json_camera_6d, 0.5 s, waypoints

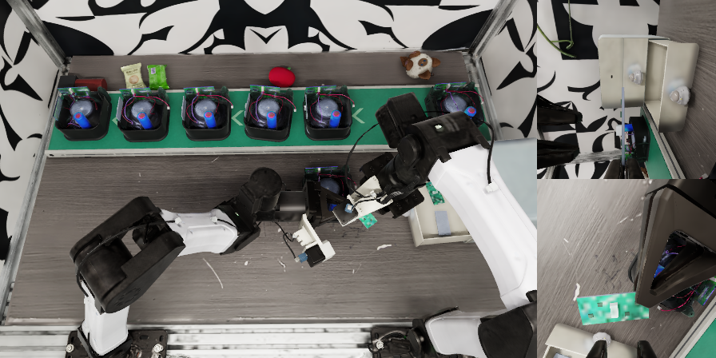R 190 42 737, -19 40 90, -52 -82 25, 17. L 154 54 779, 99 1 11, -11 43 90, 1. Camera 881, -2 -41 -91
{"right": {"position": [0.190, 0.042, 0.737], "rotation": [-0.833, 0.416, -0.366, -0.519, -0.816, 0.254], "gripper": 0.017}, "left": {"position": [0.154, 0.054, 0.779], "rotation": [0.040, 0.904, -0.425, -0.107, 0.427, 0.898], "gripper": 0.001}}

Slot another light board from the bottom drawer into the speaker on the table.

{"right": {"position": [0.205, 0.037, 0.741], "rotation": [-0.964, 0.056, -0.258, -0.138, -0.940, 0.311], "gripper": 0.017}, "left": {"position": [0.141, 0.050, 0.786], "rotation": [0.340, 0.671, -0.659, 0.019, 0.696, 0.718], "gripper": 0.000}}
